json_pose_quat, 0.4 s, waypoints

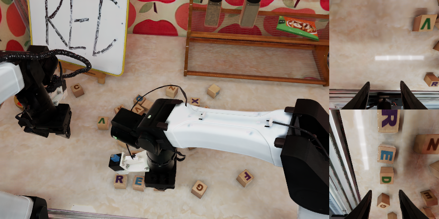R 139 24 69, -1 -2 -100, 100 1 -1, 49. L 223 303 104, 0 0 -100, 0 -100 0, 50. Camera -119 4 712, 58 4 -81, 7 -100 1
{"right": {"position": [0.139, 0.024, 0.069], "rotation": [0.004, 0.703, 0.711, -0.008], "gripper": 0.049}, "left": {"position": [0.223, 0.303, 0.104], "rotation": [0.001, 1.000, 0.001, -0.001], "gripper": 0.050}}

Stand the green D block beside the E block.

{"right": {"position": [0.141, 0.026, 0.078], "rotation": [0.003, 0.704, 0.710, 0.001], "gripper": 0.050}}
